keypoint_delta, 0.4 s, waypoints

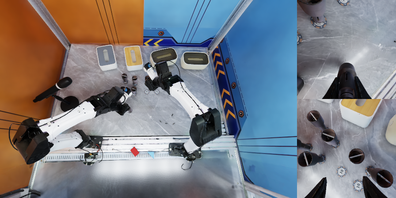R 47 714 370, -42 81 41, 75 5 66, 60. L -95 762 213, 45 88 17, 77 -28 -57, 26. Camera 849, 5 94 33, 100 -5 0

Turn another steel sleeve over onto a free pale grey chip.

R540472423438383552442409556 L488454516568421505600443471
